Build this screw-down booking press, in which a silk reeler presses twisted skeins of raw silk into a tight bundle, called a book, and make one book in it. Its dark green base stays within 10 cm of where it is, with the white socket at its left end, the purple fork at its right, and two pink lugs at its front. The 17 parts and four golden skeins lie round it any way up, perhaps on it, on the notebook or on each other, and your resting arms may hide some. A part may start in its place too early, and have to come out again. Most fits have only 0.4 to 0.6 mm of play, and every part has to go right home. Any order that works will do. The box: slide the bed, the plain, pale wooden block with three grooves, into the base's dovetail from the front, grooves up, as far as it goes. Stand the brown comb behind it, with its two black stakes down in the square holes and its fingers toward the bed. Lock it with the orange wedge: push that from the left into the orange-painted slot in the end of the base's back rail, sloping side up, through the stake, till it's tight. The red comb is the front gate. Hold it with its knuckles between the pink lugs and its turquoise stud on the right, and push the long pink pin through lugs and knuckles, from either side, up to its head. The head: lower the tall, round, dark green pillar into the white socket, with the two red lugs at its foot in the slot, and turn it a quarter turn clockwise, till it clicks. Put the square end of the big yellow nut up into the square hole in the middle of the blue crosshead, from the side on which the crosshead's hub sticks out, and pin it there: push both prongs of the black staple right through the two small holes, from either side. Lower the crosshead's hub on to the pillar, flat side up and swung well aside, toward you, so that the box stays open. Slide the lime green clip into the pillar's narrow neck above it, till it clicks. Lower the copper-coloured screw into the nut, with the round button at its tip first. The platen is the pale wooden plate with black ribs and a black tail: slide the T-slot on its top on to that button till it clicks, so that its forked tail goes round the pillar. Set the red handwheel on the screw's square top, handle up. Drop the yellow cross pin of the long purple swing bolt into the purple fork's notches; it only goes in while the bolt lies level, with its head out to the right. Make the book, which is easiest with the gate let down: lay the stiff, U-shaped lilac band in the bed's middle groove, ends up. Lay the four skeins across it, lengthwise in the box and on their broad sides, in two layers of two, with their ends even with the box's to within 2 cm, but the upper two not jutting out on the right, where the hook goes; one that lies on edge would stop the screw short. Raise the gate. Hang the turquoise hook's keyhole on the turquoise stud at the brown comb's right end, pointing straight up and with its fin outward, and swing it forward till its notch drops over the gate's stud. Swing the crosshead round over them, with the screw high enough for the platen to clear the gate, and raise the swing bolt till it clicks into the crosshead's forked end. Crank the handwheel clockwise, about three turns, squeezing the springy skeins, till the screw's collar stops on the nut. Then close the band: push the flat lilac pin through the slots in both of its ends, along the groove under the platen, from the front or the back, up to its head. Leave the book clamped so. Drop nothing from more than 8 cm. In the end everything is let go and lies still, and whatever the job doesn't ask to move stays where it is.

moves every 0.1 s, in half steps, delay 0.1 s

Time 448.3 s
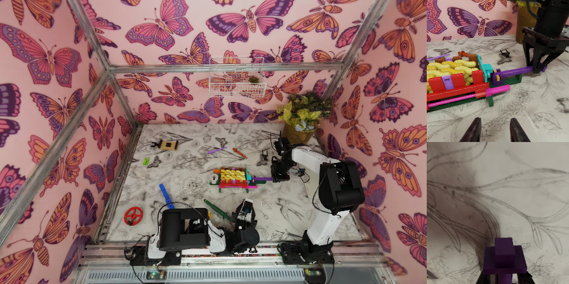C551 R572713362489599504498504400024 L534700328533518593594500467032

hold
hold
R502480499 L483494502498502501500
R504460499 L466488506495504503500
R504434499 L439480511492506506500
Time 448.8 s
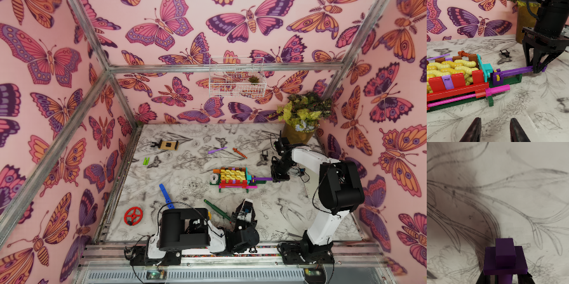C551 R572712361489599503499503400024 L533701328533519592594501466032

R506410501 L422466515488508505500
R504414499502498500500 L434468514488508505500
R492422490502488500500 L435474510486510507500
R480436480502478500500 L432486509485512511500
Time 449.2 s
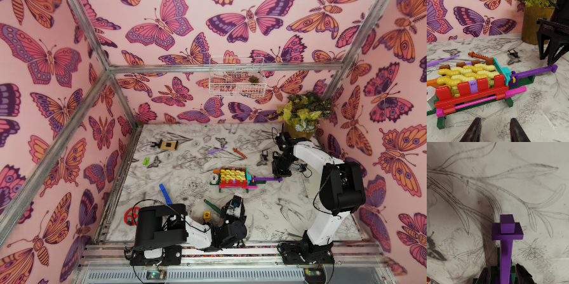C551 R572704363489599503500503400024 L523694331535522591593500464032

R471440478502470500500 L417488510484512514500
R462442478504464501500 L415486511484512514500
R457444481506462501500 L417488508483514516500
R459448481506464501500 L420496506482516520500
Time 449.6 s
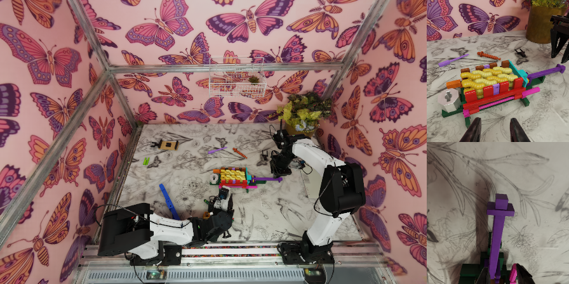C551 R568699360489599500514501401024 L511689334537528589592498462032

R461454482506464500500 L418502504481518524500
R461456484506464500500 L417506501481518524500
R460456486506464501500 L418510499479520526500
R462460486508462502500 L418514498478520528500
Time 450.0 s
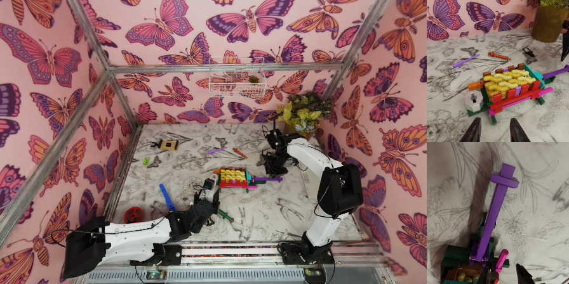C551 R561697357489599498532501405024 L497682338539534586591498459032

R462464486508462502500 L419516496477522527500
R463468484506462500500 L426512491477524525500
R456468485506460500500 L430498490478526521500
R454470486506458501500 L435488489479528517500
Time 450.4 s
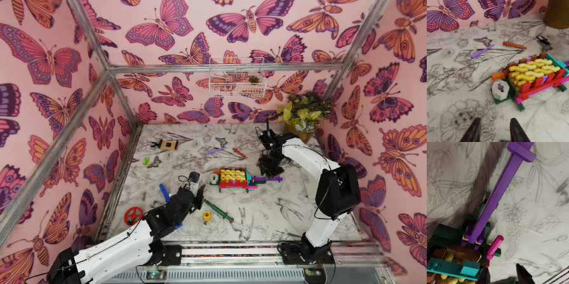C551 R555694355489599497550502413024 L482681341537544581591502458032

R464476489506464500500 L452490486482528514500
R462484486504462499500 L456488485482530512500
R458488485502458499500 L457486483483532510500
R465490491502466499500 L467484485488528507500
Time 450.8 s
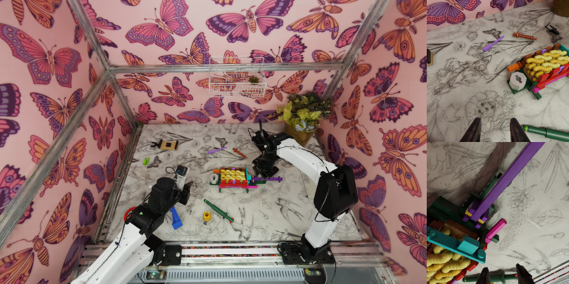C551 R548692352489599496566505425024 L469678343537553577589503455032

R463492491502464499500 L467480485488528507500
R463492491504462499500 L467480483486532507500
R465490491504466499500 L464478489488526505500
R463492491504464499500 L461474490491528504500
